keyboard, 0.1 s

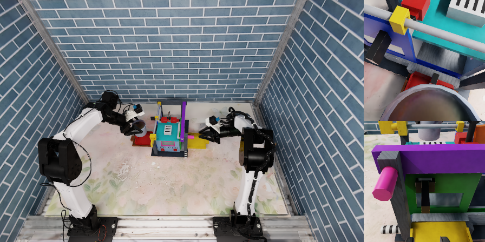R 87 734 503, -96 26 5, 5 0 100, 24. L -230 707 537, 65 74 20, 31 -2 -95, 68. Camera 875, -1 78 63, 100 2 0

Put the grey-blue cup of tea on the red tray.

R> x1 L> f3 x40
